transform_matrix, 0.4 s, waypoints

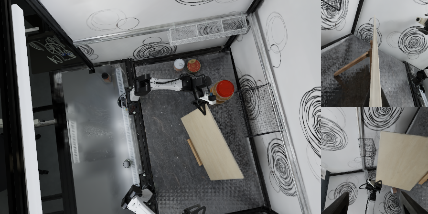R 275 -361 407, 83 51 -21, -19 -9 -98, 70. L 425 100 279, 16 -97 -18, -87 -23 43, 8. Camera 139 -16 1537, 3 15 -99, 98 -18 0
right matrix: 0.518 -0.187 0.835 0.275 -0.855 -0.094 0.510 -0.361 -0.017 -0.978 -0.209 0.407; gripper: 0.070
left matrix: 0.463 -0.871 0.164 0.425 -0.090 -0.230 -0.969 0.100 0.882 0.434 -0.185 0.279; gripper: 0.008

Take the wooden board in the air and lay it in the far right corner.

right matrix: 0.519 -0.186 0.834 0.275 -0.854 -0.093 0.511 -0.361 -0.018 -0.978 -0.207 0.407
left matrix: 0.506 -0.848 0.156 0.424 -0.078 -0.224 -0.971 0.100 0.859 0.480 -0.179 0.308; gripper: 0.000
